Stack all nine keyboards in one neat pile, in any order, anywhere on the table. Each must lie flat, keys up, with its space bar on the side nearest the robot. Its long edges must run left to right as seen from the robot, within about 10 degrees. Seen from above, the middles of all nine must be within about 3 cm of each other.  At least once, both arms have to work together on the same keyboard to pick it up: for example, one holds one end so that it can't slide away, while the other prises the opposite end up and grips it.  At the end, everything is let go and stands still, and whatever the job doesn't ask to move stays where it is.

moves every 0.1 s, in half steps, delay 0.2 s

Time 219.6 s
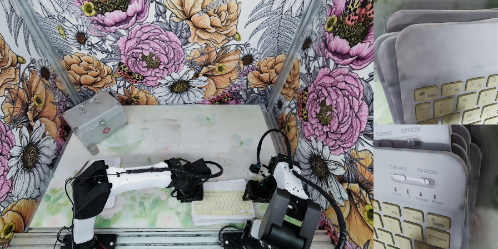C550 R561706323464593495593536498039 L509705323530595497595470501041

R523486502508498494500 L488484509504500495500
R518484502509498493500 L495478509505500493500
R514484503509498493500 L501472509505500491500
R514484503509498493500 L501472509505500491500
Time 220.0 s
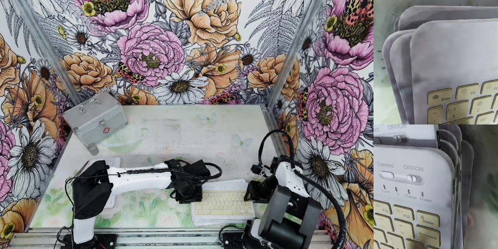C550 R562706323463593495593537497039 L507707323529596496596471501041

R514484503509498493500 L501472509505500491500
R512484502509498493500 L501472509505500491500
R511484504506498494500 L503472510505500491500
R506490502506500496500 L503474510505500491500
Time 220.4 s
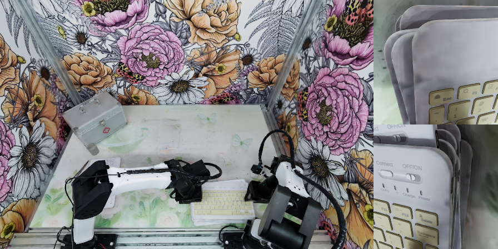C550 R563705323464593497593536498039 L507707322529596496596471501041

R504496499 L503484510504500495500
L501496504
L499504502
L499506502
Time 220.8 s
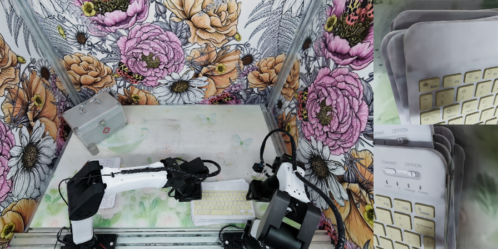C550 R564704324466594499594534499039 L507703324533594498594467501041

L500504500
L500504500
L500504500
L500504500
L500504500
L500504500
L500504500
R498488499 L500490500
R498472499 L500476500
R499450502 L500454500
R502432505 L502436501
R501446504 L468448499496504505500
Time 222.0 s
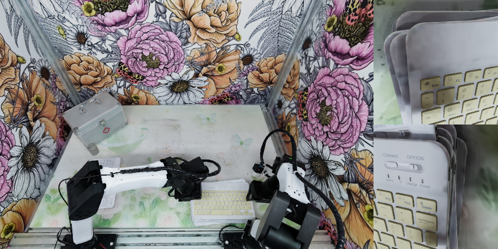C550 R564702323466594498594534499039 L507701324532595498595468501041

R497468497 L433468497494506511500
R496486494 L432482495494506511500
R498490499 L420488491492508512500
R501492503 L418492486489512513500
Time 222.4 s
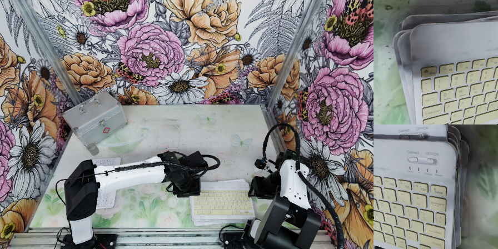C550 R564696323466594499594534499039 L502696326529596498596471501041

R502492505 L405496487488514515500
R502492505 L422492487490512511500
R502494505 L423492483488512510500
L419494482488514510500
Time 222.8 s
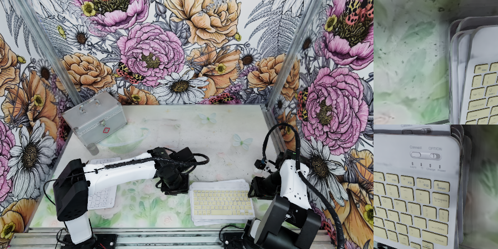C550 R564695323466594499594534499039 L490696327522597495598478498041

L404496483486514514500
L421494482488512510500
L422494481488512510500
L418496481487514512500
